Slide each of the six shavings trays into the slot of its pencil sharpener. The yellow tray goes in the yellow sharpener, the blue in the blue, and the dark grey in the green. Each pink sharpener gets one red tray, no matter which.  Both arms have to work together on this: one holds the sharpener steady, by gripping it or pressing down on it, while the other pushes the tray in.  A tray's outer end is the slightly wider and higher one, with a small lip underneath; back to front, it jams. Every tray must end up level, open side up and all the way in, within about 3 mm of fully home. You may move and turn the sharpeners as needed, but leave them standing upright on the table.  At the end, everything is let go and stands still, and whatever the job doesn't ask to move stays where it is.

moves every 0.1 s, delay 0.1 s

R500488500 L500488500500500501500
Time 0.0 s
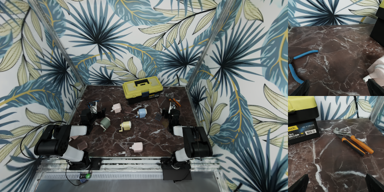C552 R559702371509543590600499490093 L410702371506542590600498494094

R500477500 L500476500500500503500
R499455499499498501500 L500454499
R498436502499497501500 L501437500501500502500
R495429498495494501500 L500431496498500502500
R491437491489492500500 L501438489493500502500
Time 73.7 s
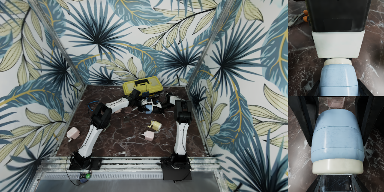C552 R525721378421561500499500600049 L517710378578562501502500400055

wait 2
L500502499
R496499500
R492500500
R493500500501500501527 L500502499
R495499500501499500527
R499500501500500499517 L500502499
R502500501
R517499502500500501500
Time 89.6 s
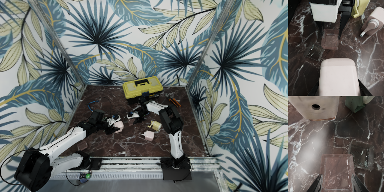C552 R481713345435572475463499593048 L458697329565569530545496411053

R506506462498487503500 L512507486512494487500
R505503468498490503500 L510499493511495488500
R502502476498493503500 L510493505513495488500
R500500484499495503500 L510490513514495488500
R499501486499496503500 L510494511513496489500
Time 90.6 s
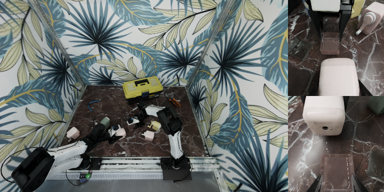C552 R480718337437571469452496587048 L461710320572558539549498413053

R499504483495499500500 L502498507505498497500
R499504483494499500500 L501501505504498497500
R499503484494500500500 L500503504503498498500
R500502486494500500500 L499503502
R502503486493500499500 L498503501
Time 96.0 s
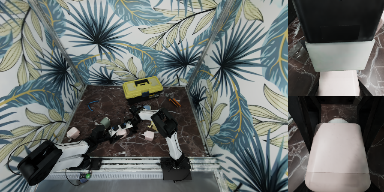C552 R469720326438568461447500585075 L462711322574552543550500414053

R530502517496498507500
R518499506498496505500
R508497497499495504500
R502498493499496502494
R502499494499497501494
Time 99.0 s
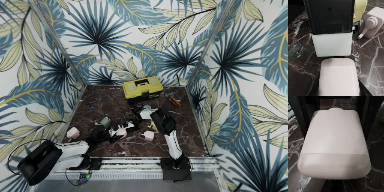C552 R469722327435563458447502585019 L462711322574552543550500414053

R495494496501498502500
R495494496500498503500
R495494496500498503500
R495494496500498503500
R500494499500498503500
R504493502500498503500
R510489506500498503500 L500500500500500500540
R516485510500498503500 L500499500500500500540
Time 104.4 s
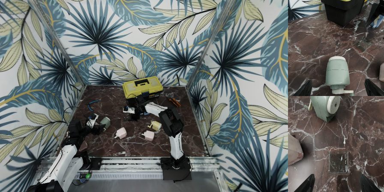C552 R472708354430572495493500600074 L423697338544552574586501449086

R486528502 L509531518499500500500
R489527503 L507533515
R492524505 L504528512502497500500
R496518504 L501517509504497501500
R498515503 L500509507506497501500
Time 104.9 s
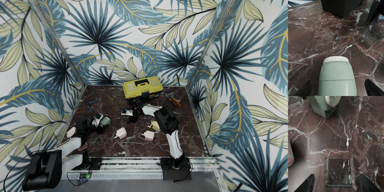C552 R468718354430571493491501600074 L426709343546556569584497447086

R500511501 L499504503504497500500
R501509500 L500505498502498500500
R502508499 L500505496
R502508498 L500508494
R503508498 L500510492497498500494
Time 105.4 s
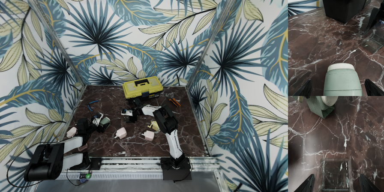C552 R467719355429570495492499600074 L426708346545551574585502447086

R503507498 L500511492496498500494
R502504499500501499494 L501510493496498500488
R501502500500501500494 L500506496498499500488
R500501501500500500488 L500504498498499500488
R499499501500500500488 L499502499499499500488
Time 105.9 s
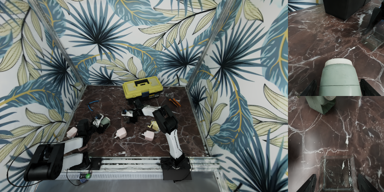C552 R468721354430571495493500600067 L426711344544553573586500448069

R500499501500500500488 L500497500500502500488
R499498501501500500488 L500493499500505500488
R498490501501499498488 L501491499500510500488
R497483500501498496488 L502489499500516500488
R493477500501495491488 L504489499501521500494
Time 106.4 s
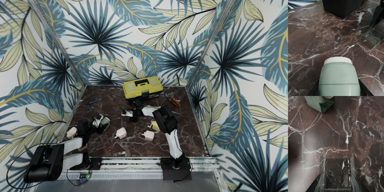C552 R468721354432573495493501600049 L425711343546555570584499445056

R489472500502493488494 L506490497502526500494
R485476499503488485494 L508494494502529499494
R485487494502485482494 L509497493502530498504
R484502490500482484504 L510497492503529497500
R484509487498479488500 L511497492503527497500
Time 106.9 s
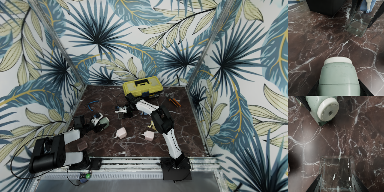C552 R458710357440580493482495598049 L425711344560556556569499427056

R485511486495479497500 L510500490502521497500
R486509487494480505500 L509503489501516496500
R487508486491482511500 L507503489500510496500
R485506487490483514500 L505503490498506496500
R488501491492488513500 L503503490497504497500
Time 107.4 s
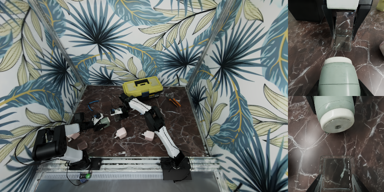C552 R449716355444580477461499592049 L426711345571553547553504415056

R492500492494491511500 L503503491496503497500
R495499493495493509500 L503503491496502497500
R494499496496494508500 L502503491495502497500
R495503498496495507500 L502503492495501497500
R495501497497497506500 L502503492495501498500
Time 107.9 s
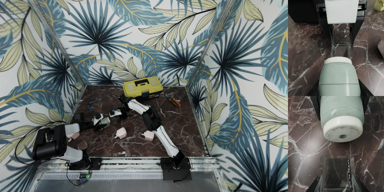C552 R446720353440573468453500588049 L427711344572552545551505414056

R495497496497498505500 L502503493496500498500
R493494496498498505500 L501503495497500499500
R492495494498498504500 L500502497
R493496494498498503500 L500502498
R494496494497498503500 L500502499
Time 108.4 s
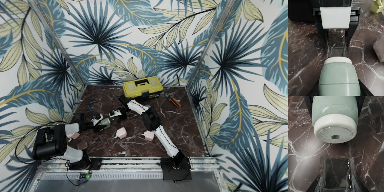C552 R444721352439572467451499587049 L427711342574552543550500413056

R496496495497499503500
R498495497497499503500 L499502500
R498494497497499503500
R499495497497499502500
R499495497497499502500
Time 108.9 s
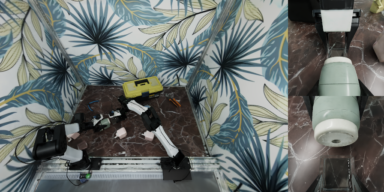C552 R443721351438571466451499587049 L427711342574552543550500413056

R500496498
R500498499
hold
hold
R501501501
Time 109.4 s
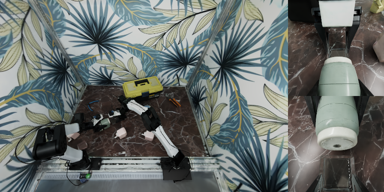C552 R442720351437569464450500587049 L427711342574552543550500413056

hold
R501500502
R501500502
hold
R498502499
R495503497
R493503496
R491503494
R488501492
R486498492
R486497492
R487499493
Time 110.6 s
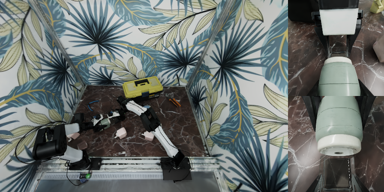C552 R440720349438569463450500586049 L427711342574551543550500413056

R487500493
R486500493
R485500493
R485499494
R489499496
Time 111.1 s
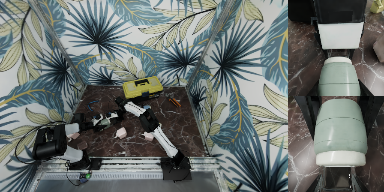C552 R437721347438569463450501586049 L427711342574551543550500413056

R491499496
R493499496
R494499496
R494499497
R494499496
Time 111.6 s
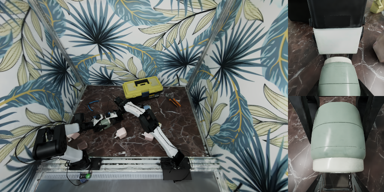C552 R436721347438569464450501587049 L427711342574551543550500413056

R495499497
R496499498
hold
hold
hold
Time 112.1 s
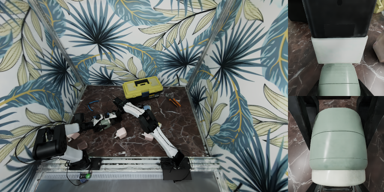C552 R435721346438569464450500587049 L427711342574551543550500413056

hold
R497500498
R494500496
R494500496501500500527
R495500497501500500527
R498501499500500500517
R500501503
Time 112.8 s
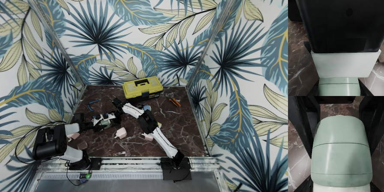C552 R433720344438569464450500586075 L427711342574551543550500413056

R512500512499500503500
R524501518497499505500
R530503518495498506500
R533503519495498507500
R523503510496498505500
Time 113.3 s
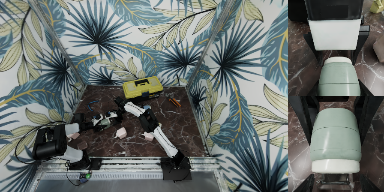C552 R437720349435566463450499587075 L427711342574551543550500413056

R513503500497497503500
R504502492498496502494
R502504490498496501494
R502505491499497501488
R503507492499497500488
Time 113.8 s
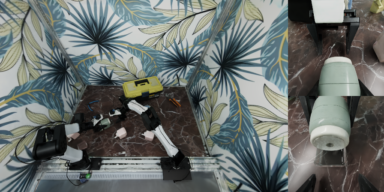C552 R441720353432563462450499587068 L427711342574551543550500413056

R502507492499498500488
R500505493499498500488
R498505491499498500488
R495504491499498500488
R493504490499499500488
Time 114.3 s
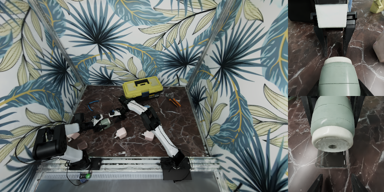C552 R440721351433563461449499586045 L427711342574551543550500413056

R491504490498499500488
R489504490498500500488
R489504490498500500488
R489503491499500500490
R490502493499500500494
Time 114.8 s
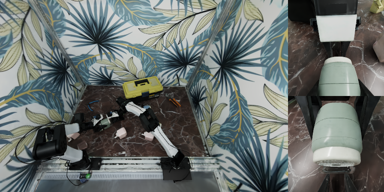C552 R436721347433562460448499586023 L427711342574551543550500413056

R491502495
R492502496
R493503496
R493503496
R494503497
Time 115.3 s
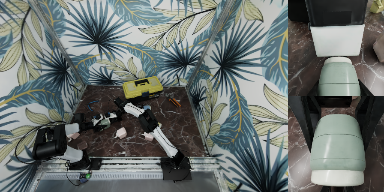C552 R433720346433562460449500586019 L427711342574551543550500413056

R494503496
R495502496
R495502496
R495502496
R495502496
R495502496
R495502496
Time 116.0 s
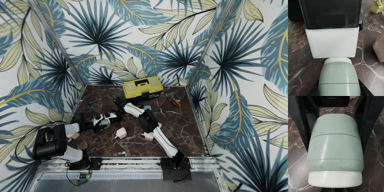C552 R433721346433562460450501586019 L427711342574552543550500413056

R496502496
R496501496
R496500495
R497500496
R497500496
R497500496
R497500496
R498500496
R498500496
R498500496
R498500496
R498500496
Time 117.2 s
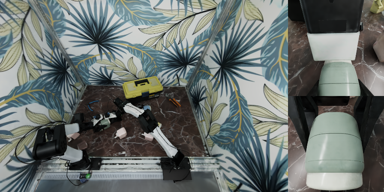C552 R433721346433563461449500586019 L427711342574551543550500414056

R498500496
R498500496
R498500496
R502499499
R506499501
R513495505 L501500500500500500538
R520491509 L501500500500500500538
R527478513499502500540 L503494502502501498522
R535466520498507498540 L505485507506502496500
R537458523499509498540 L504484508507502496500
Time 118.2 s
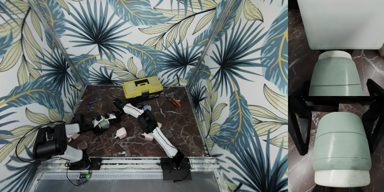C552 R432722343434562458446500584047 L426716340570558541553496415092

R537441527501512500522 L504478509507502496500
R539434529502515501513 L504473508506502496500
R542435528501518500500 L504470507505502496500
R535450526501515500500 L504477503502501496500
R541451526501520499500 L505471500500501496500
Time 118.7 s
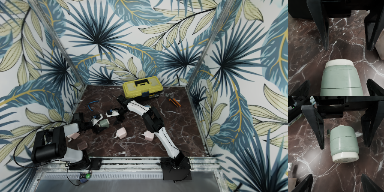C552 R441705345429561465455499589079 L426709342571555544552502414092

R550452525500525498500 L505462498499501496500
R558452520499529497500 L497466491497501501494
R556446523503531499500 L490477481493501505494
R545454525504527500500 L489494475490500506488
R547465523503528499500 L484504470486499511488
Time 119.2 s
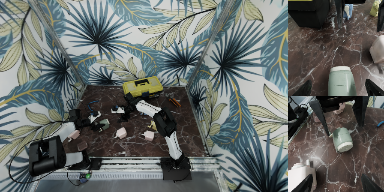C552 R453693344424561478474502597079 L424699341570557544551504414085

R551475520502530498500 L481505468486499515491
R548484517501526497500 L483501476490500514500
R549480516502527498500 L482501476489500516500
R551478517504530499500 L482503473487499518500
R560484510502534498500 L478503472485498521500
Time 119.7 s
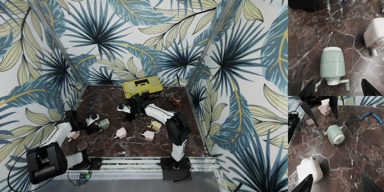C552 R464686343421561496497502600079 L419700332558572537552502414075

R562484509503536499500 L477502471485498522500
R561485511504537499500 L477502470483498523500
R562489511503537499500 L477503469483498523500
R563492510503538499500 L477502469482498523500
R564494508502538499500 L477501470483497523500
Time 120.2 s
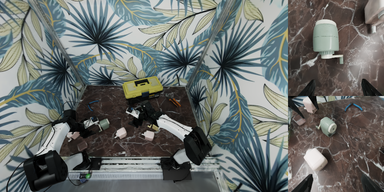C552 R481684337424562521528502596079 L411701324536590525552502415075

R551495512502531499500 L482500478487497517500
R551495511502531499500 L482499478487497517500
R555499509502532498500 L480499477487497518500
R551502507501528497500 L484498481489497515500
R554499503502528498500 L483498480489497516500
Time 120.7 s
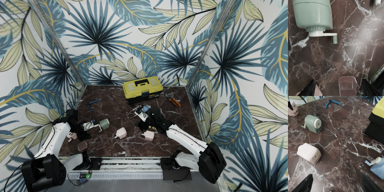C552 R494682335433561542554501584079 L405702316515598510552501415075

R556501501501529498500 L481498478488496518500
R554506499499527497500 L484497481490497516500
R556505497499527497500 L482497480490496516500
R559506496499528496500 L480498478490496517500
R559510495498527495500 L481498479490497516500
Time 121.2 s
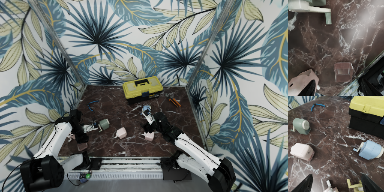C552 R508680331444559558573502569079 L399702309495600498554501416075

R560509493499527495500 L481501477490497516500
R558510494498526495500 L482504476489497515500
R557512493498524495500 L484506475489497513500
R553512495498522495500 L486505477490498512500
R544512498498519495500 L489504482492498509500
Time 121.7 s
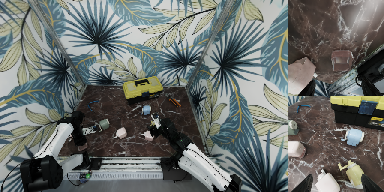C552 R519679327454559566583502556079 L394703305482598490555502416075

R541512499498517495500 L491506484493498507500
R538512499498516495500 L492507485494498506500
R537509499499515496500 L493509486494498506500
R534509499500514496500 L493508489495499505500
R533509500500513496500 L494508492496499505500
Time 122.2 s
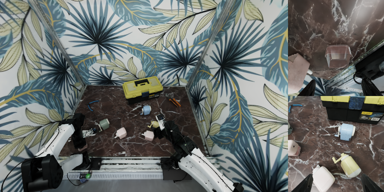C552 R526679325460560569587503549079 L392706301476596484555500417075

R532509500500513496500 L494507493497499505500
R532508500500513496500 L494507493497499505500
R529508499500512496500 L494506494497499504500
R526508500500511496500 L495504495498499504500
R524508501500510496500 L496503495498499503500
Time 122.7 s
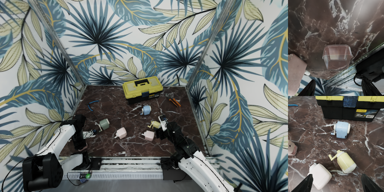C552 R530680324463561570589503545079 L391708299473595483555500417075

R523507502500510496500 L497502495498499503500
R522506502501510497500 L497501495498499502500
R521506502501510497500 L497501495498499502500
R521505503501510497500 L497501495498499502500
R518505503501508497500 L498500495498499502500
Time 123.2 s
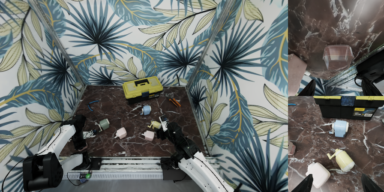C552 R532680324465561571590502543079 L391709299472594483555501417075

R512504502500506498500 L499500496
R506502500500503498500 L499500497
R502501500 L500500497
L500500498
L501500498
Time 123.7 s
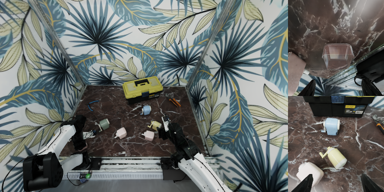C552 R536682324473562574593499536079 L390709299471594482556501417075

R498499500 L501500498
R498499500
R498499500
hold
hold
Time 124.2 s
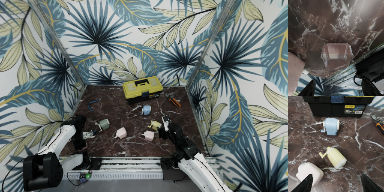C552 R536682324473562574593499536079 L390709298471594481556501417075

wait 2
L499506501
L498513501
L497521503
L496526507
L496525510504500501500
L496523512505500501500
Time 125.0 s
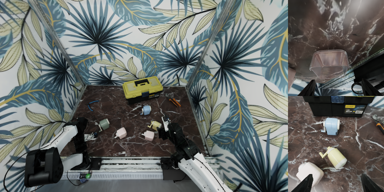C552 R536682324473562574593499536080 L390715296472593476556496417075

L496517513506500501500
L496513513506500501500
L496507512506500501500
L496504510505500501500
L496502508504500501500
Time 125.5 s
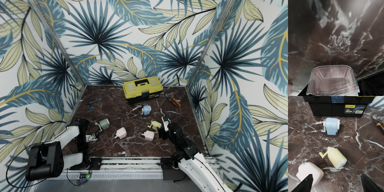C552 R536682324473562573593499536080 L390721297471593478556498417075

L497501506503500501500
L497500505502500500494
L497500505502500500494
L497500504502500500488
L498500504502501500488
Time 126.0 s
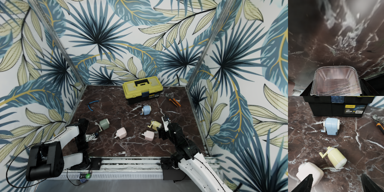C552 R536682324473562574593499536080 L390721298471594479556499417067

L499500503501501500488
L500500502501500500488
L500490501500500500488
L501480500500500500488
L507462500500502500488
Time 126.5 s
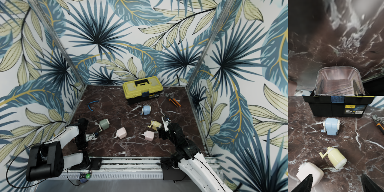C552 R536682324473562574593499536080 L389721299471594481556500417048

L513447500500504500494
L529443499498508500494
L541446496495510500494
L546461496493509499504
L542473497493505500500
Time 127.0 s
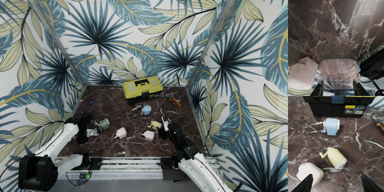C552 R536682324473562574593499536080 L398702305468594491542506409044

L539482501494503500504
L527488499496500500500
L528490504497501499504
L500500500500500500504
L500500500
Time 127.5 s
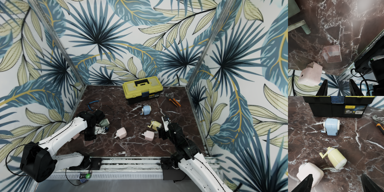C552 R536682324473562574593499536080 L411697307466594490533502406034

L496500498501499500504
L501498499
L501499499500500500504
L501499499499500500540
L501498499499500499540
